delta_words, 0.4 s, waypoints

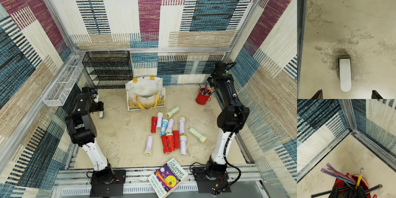R 481 651 687, 36 70 62, 72 23 -66, 24. L -392 784 536, -3 95 32, 99 -1 13, 62. Camera 880, -1 78 63, 100 2 0

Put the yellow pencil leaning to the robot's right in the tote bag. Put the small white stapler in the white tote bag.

R right 14 down 17 near 6 tipnear 7 cw 5 tipleft 2 close 1 L left 3 up 2 near 2 tipnear 1 close 1
